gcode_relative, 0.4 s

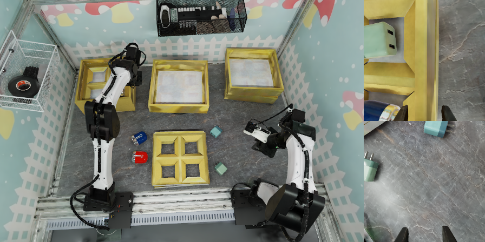R 192 -308 138, 24 35 -90, 85 -53 1, 28. L 547 240 108, 40 22 -89, 9 -97 -20, 30. Camera -121 2 979, 45 -1 -89, -2 -100 0

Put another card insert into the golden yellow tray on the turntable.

T1 G91 G1 X0.0 Y0.0 Z0.0 A0.0 B0.0 C0.0 S28.2
T2 G91 G1 X-51.7 Y-1.7 Z33.0 A-2.0 B-0.9 C-11.5 S30.2
